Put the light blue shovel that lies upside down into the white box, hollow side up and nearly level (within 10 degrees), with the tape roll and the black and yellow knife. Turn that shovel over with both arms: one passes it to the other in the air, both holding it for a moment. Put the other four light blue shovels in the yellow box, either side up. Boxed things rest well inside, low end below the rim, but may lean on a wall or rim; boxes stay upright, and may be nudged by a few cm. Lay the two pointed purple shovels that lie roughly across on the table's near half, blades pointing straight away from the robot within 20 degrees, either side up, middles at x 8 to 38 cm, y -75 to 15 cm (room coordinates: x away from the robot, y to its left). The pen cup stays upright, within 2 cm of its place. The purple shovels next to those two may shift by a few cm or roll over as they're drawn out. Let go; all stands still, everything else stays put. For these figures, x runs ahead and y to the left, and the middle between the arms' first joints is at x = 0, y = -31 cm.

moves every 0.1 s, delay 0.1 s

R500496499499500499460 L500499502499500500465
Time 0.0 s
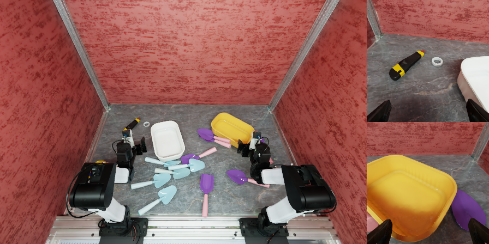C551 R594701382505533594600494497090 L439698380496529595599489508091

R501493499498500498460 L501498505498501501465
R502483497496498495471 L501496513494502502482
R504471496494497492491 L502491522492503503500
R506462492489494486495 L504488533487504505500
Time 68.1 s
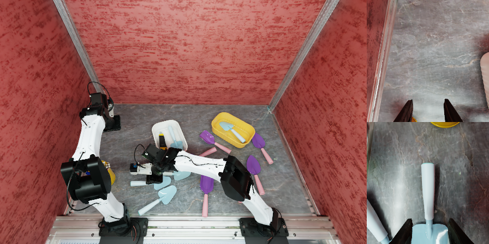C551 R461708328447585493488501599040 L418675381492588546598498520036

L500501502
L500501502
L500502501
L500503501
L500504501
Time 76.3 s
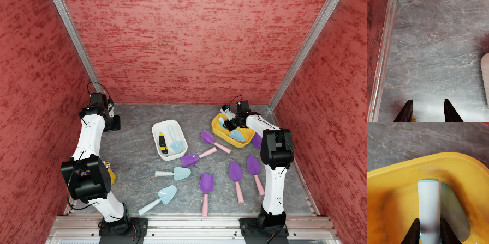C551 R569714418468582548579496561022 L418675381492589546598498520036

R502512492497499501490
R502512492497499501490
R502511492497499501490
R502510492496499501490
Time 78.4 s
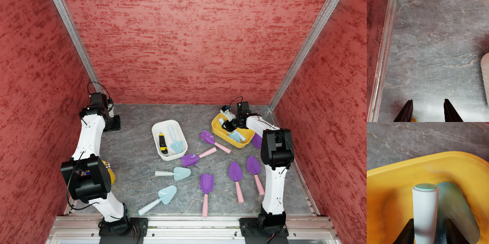C551 R568715418465581548578497563034 L418675381492589546598498520036

R508468493
R504452487500500498500
R500435485502498499500
R483424482505492499500
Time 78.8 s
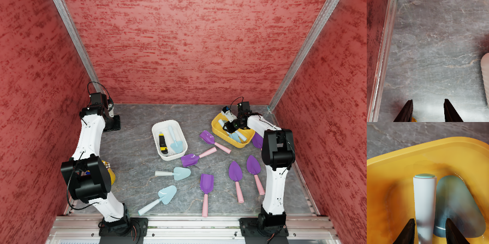C551 R570714413466584542578500562034 L418675381492589546598498520036

R468416481509486500500
R448425471509479500500
R431438459508473501500
R421451449506468502500
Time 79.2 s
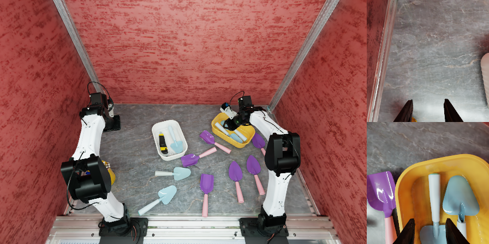C551 R563700406464585538571499570034 L418675381492589546598498520036

R421459444505467502500
R426465440504468503500
R429467438504468503500
R431469435505468504500
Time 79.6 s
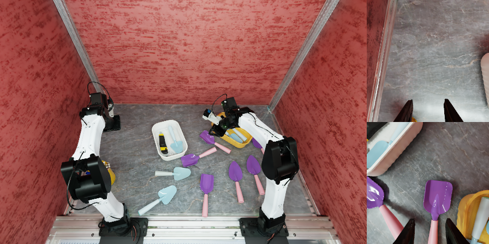C551 R539694388454585523545500589034 L418675381492589546598498520036

R432469434505468505500
R434471432505468505500
R435473431505469506500
R438476429504469506500
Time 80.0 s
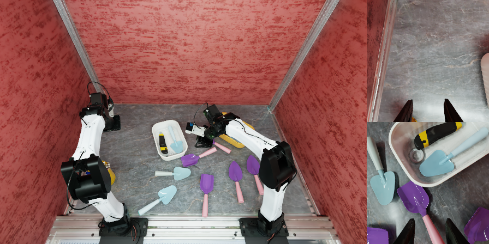C551 R518693367449586506514502599034 L418675381492589546598498520036

R440479427504469507500
R442481427503469507500
R444485426503469507500
R446491425502469507500
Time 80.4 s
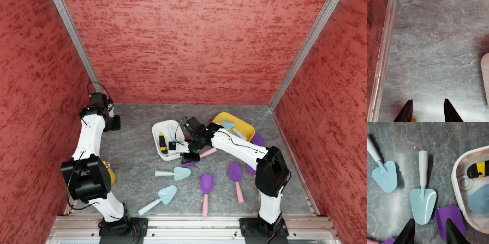C551 R500693343449585489482503598034 L418675381492589546598498520036

R446498427501470507500
R450510434500472507500
R453517441500474508500
R461518456501480509500
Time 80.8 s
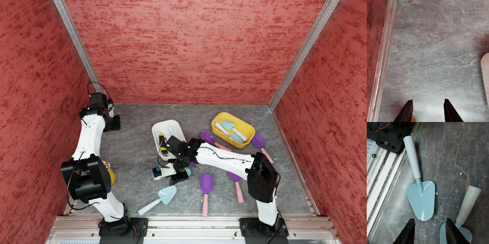C551 R486699319456585472454505588034 L418675381492589546598498520036

R467518466501484510500
R476512480501490510500
R481507489501493509500
R484497494501495509500
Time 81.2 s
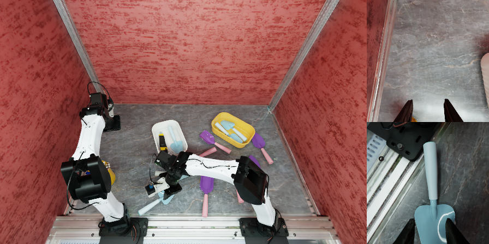C551 R480709308460585465442506581034 L418675381492589546598498520036

R485491496501496509500
R487488495501496508500
R488488494501497507500
R489488494500497506500
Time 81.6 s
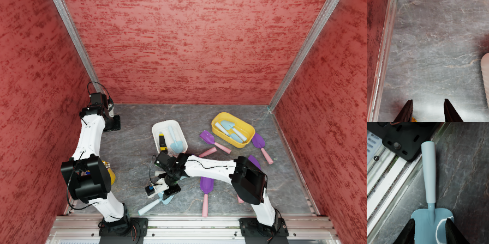C551 R479711309458584465441504581034 L418675381492589546598498520036

R490488494500497506500
R491489495500497505500
R493490497501498504500
R495491499501499503500
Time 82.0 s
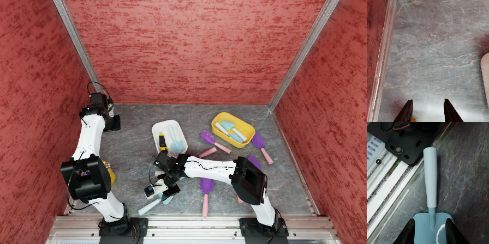C551 R478710307457583464439503579034 L418675381492589546598498520036

R496491501501500503500
R496492502
R497492502
R498493502
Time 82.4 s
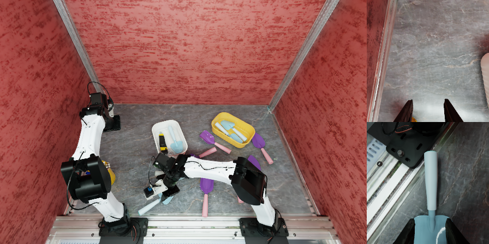C551 R477710307456582464439502579034 L418675381492589546598498520036

R499495501
R500496501
R500496501
R500496501
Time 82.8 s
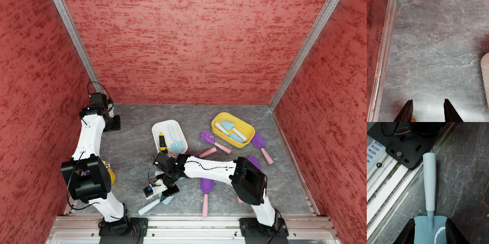C551 R476709307455582464439501579034 L418675381492589546598498520036

R500497500
hold
hold
hold
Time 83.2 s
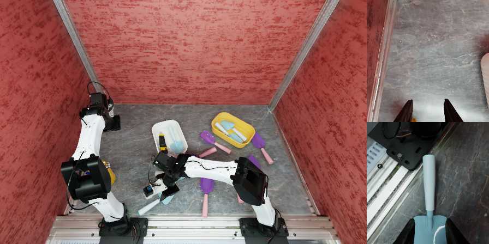C551 R476708307454582464439500579034 L418675381492589546598498520036

hold
R499504499500500499506
R497507498500500499506
R492516495501499498500
R488525491501499497500
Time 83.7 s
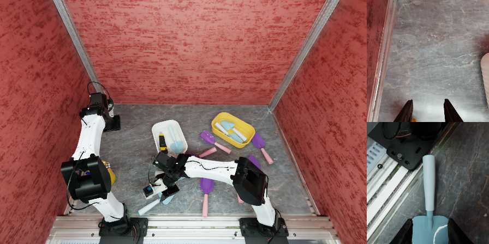C551 R476708307454581464438500579039 L418675381492589546598498520036

R485534489501500496500
R486544490501501495500
R489545494501502494500
R491540498501502495500
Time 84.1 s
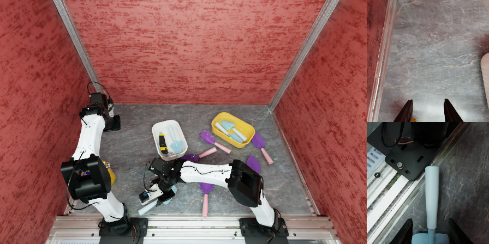C551 R471712302454581463436499577039 L418675381492589546598498520036

R495533500501502495500
R497528501501502496500
R498523502501502496500
R500521502501502496500
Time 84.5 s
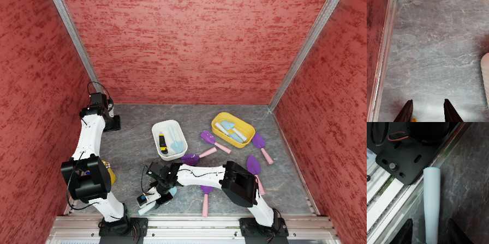C551 R469716301455581464437499577039 L418675381492589546598498520036

R502522502501502495500
R502522502501501495500
R503522501501501495500
R503522501501501495500
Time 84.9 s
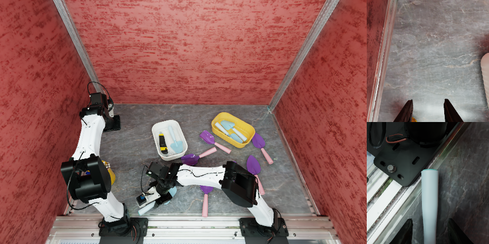C551 R469717301454581464437499578039 L418675381492589546598498520036

R503519501501501495500
R502512501500501497500
R501505501
hold
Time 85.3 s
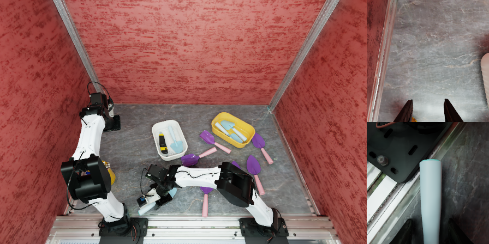C551 R469722302457583465438501578039 L418675381492589546598498520036

hold
hold
R501499500500500500461
R501499500500500500461
R501499500500500500481
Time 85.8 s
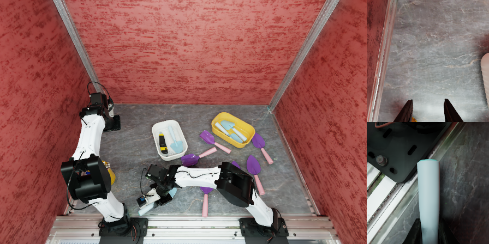C551 R469722302457583465438501578020 L418675381492589546598498520036

R501499500500500500481
R501499500500500500481
R501495500
R501492500
R501479500
R501467500
R503449506500502501490
R505434511501504502490
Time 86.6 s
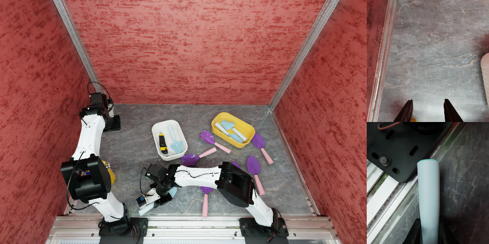C551 R470720302459584465438503578020 L418675381492589546598498520036

R515427524501509502490
R523427536501514502490
R536439553501521501490
R544451563501525500490
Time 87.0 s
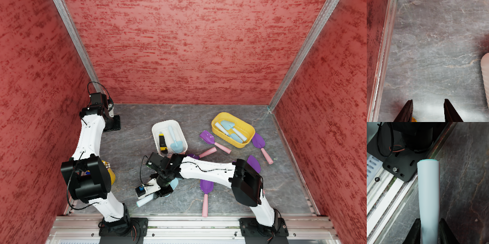C551 R472702309453583469445500583020 L418675381492589546598498520036

R550463566501527500490
R554472566500528500490
R556479565500528500490
R555481564500529501490
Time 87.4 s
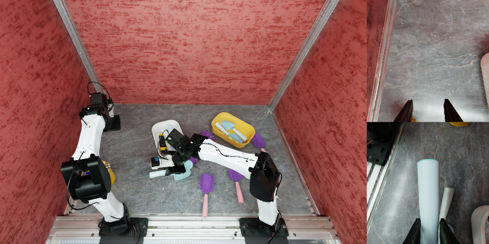C551 R486691332446583485471498596020 L418675381492589546598498520036

R556483564501529502490
R556483563502529503490
R557484564503528504490
R557485564504528504490
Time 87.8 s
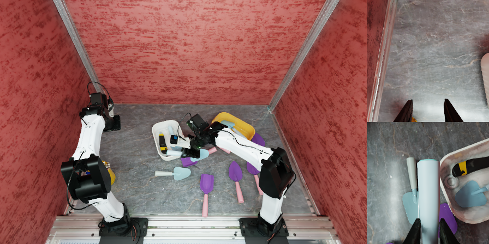C551 R504689354444583502503500600020 L418675381492589546598498520036

R559488562505528504490
R560490561505528504490
R561493559505528504490
R562493560506529505490
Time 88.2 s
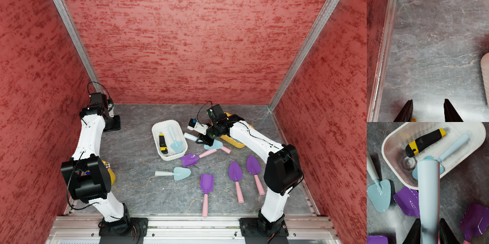C551 R524689374446582519533499594020 L418675381492589546598498520036

R563498559506529504490
R564503558506529504490
R565510556506529504490
R566519555504529503490
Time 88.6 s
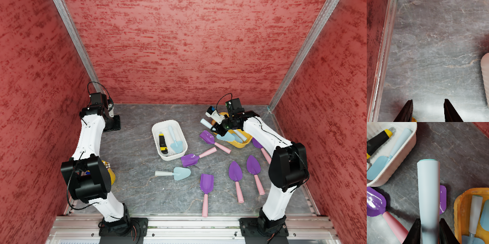C551 R545688393452579539560497580020 L418675381492589546598498520036

R564526551504527503490
R561526549505526503490
R550527540505521503490
R541528534506518502490
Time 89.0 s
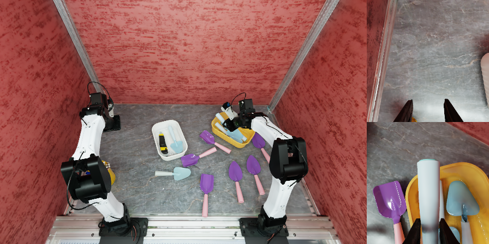C551 R565698407463577552580498559020 L418675381492589546598498520036

R526530524505512501490
R516530517505508501490
R509525512505504500490
R507520511505503500490
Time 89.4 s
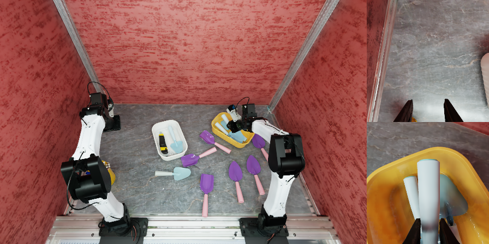C551 R573709412469577556587499550020 L418675381492589546598498520036

R506512510505502500490
R506506509504502500490
R506502507504502500490
R506501506503502500490
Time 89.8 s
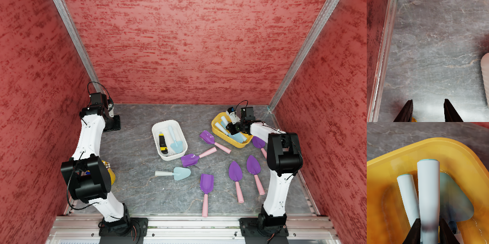C551 R573713413469576558587498549020 L418675381492589546598498520036

R506502505502502499490
R506502504
R506502504
R505502503
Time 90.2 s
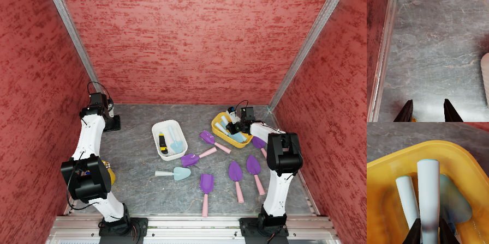C551 R573713414469575559587498549020 L418675381492589546598498520036

R504501502
R502501501
hold
hold
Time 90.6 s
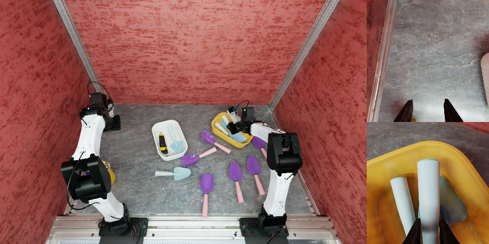C551 R575713415471574560588497547020 L418675381492589546598498520036

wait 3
R499500499500500500514
R500500499500500500514
R500500500500500501512
hold
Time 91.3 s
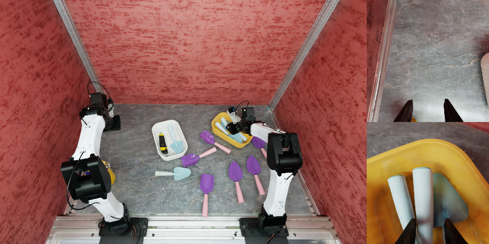C551 R575713415471575560588497547032 L418675381492589546598498520036

hold
hold
R501496498
R502494496
R503484492
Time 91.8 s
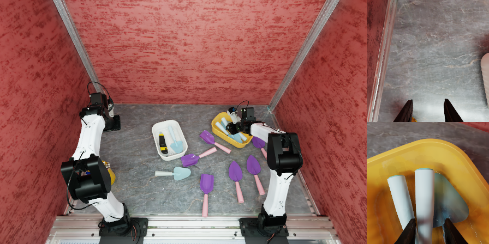C551 R575714414471575560588497547032 L418675381492589546598498520036

R504473489
R502454486501498500500
R500437484502497500500
R487429481502493500500
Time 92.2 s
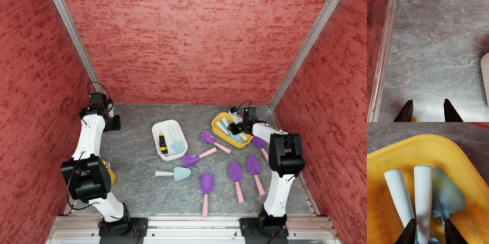C551 R577710412472576558589498546032 L418675381492589546598498520036

R476427481502490500500
R457437472500484500500
R443449462498479499500
R428462451496474499500
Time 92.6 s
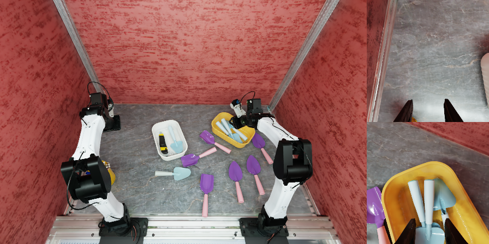C551 R572692409468574559586496552032 L418675381492589546598498520036

R424468445496472498500
R426471443497471498500
R428472442498471499500
R430474441499471499500
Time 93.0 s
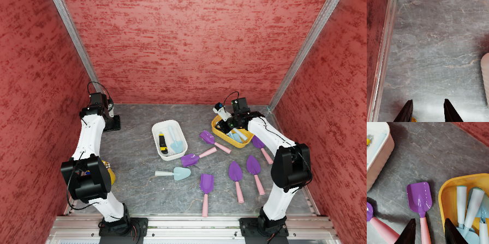C551 R548687394456578544569498573032 L418675381492589546598498520036

R432477439500471500500
R433481437500471500500
R435484436500471500500
R438491435500472500500
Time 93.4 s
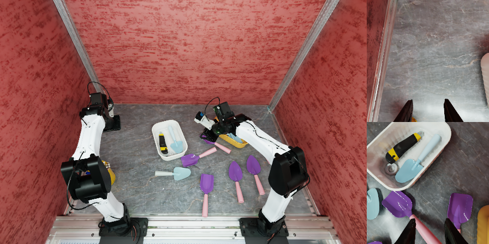C551 R525686377447580528545499589032 L418675381492589546598498520036

R440496434500472500500
R444505435500473500500
R448516436499473500500
R456531444498476499500
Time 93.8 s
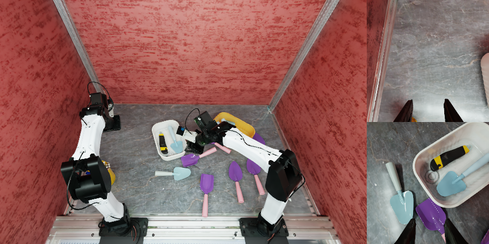C551 R505687357442581512519498598032 L418675381492589546598498520036

R461542453498479500500
R471547466499484500500
R479544475500488501500
R485528486501492503500
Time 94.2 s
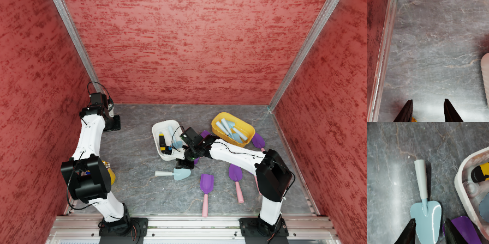C551 R495702342444583499500501600032 L418675381492589546598498520036

R488516493502494504500
R490505495502495504500
R492500494501496503500
R494499492500496502500
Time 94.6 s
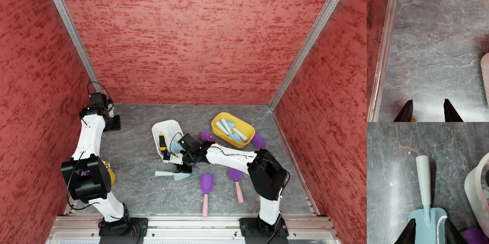C551 R493708342443582499497500600032 L418675381492589546598498520036

R496500491499496501500
R497501491499496500500
R498501490498496500500
R499501491498496500500
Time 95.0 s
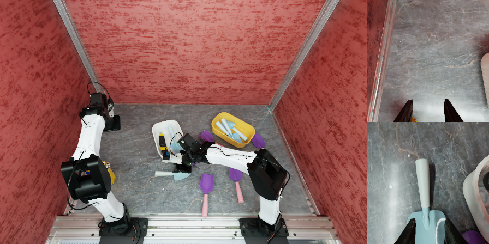C551 R492708342442581499496499600032 L418675381492589546598498520036

R500501493498497500500
R501502496
R502502497
R502502498
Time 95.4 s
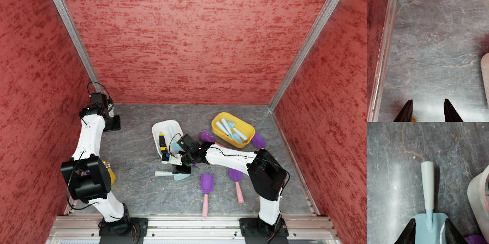C551 R491708340441581497494500600032 L418675381492589546598498520036

R502501499
hold
hold
hold
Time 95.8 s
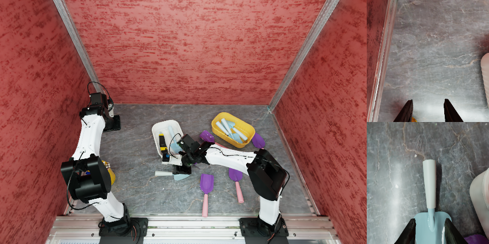C551 R492708339442581496493501600032 L418675381492589546598498520036

hold
R498503501501500501508
R496507501500500502508
R490515501500498505505
R483521503501497507500
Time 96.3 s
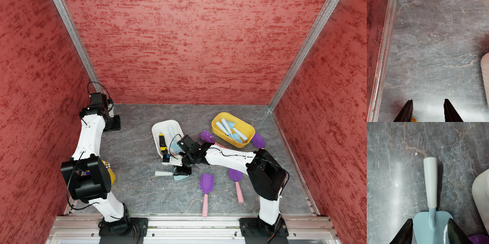C551 R492710339442581495493501600039 L418675381492589546598498520036

R477523503502498508500
R473522503502498508500
R472514503503499507500
R474509505503500506500
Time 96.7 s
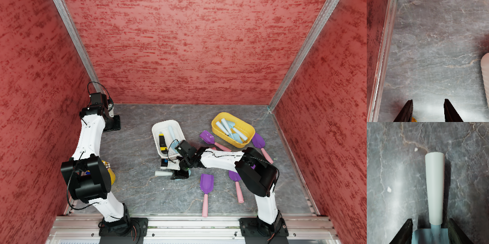C551 R488720338440580492490503599040 L418675381492589546598498520036

R480501507503501506500
R484499507502502504500
R489499506501502503500
R491499505
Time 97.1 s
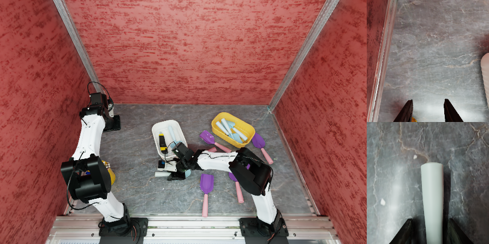C551 R484722338437578492489501599040 L418675381492589546598498520036

R493499505
R494499505
R495499504
R496499504
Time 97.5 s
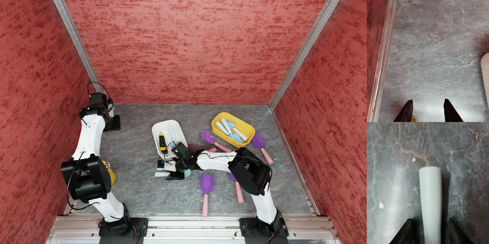C551 R483722338437577492489501599040 L418675381492589546598498520036

R497499503
R498499502
R499499502
R500499502
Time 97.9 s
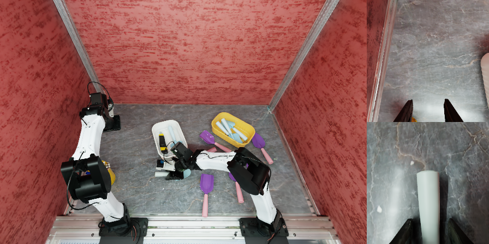C551 R482722339436576493490501599040 L418675381492589546598498520036

hold
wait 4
R501500501501500500460
R501499501501500500460
R501500500500500500481
